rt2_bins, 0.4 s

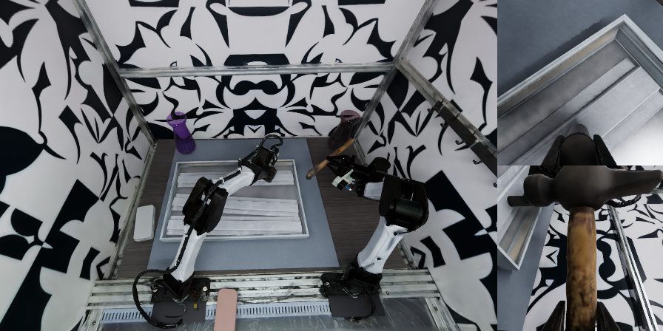R 433 -285 180, 46 89 0, 2 -1 100, 25. L 468 -45 66, 52 -37 -77, -60 -80 -1, 24. Camera -101 72 880, 60 -2 -80, -3 -100 0

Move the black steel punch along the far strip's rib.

0 128 128 128 128 128 128 255 128 128 128 128 127 128 110
